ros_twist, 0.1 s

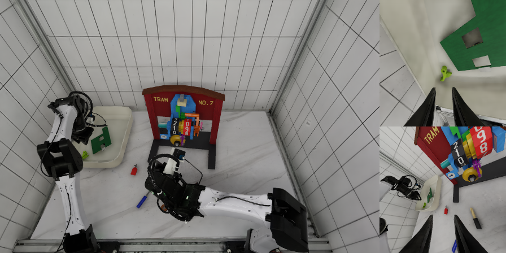R 250 47 226, 87 34 -35, 6 -78 -62, 36. L 446 456 94, -7 22 -97, -17 -96 -20, 29. Camera -120 -62 880, 64 0 -76, 0 -100 0

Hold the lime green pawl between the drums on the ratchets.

right_twist: {linear: {x: -0.022, y: 0.021, z: 0.001}, angular: {x: 0.08, y: -0.05, z: -0.03}}
right_gripper: {position: 0.036}
left_twist: {linear: {x: 0.000, y: 0.000, z: 0.000}, angular: {x: 0.00, y: 0.00, z: 0.00}}
left_gripper: {position: 0.030}
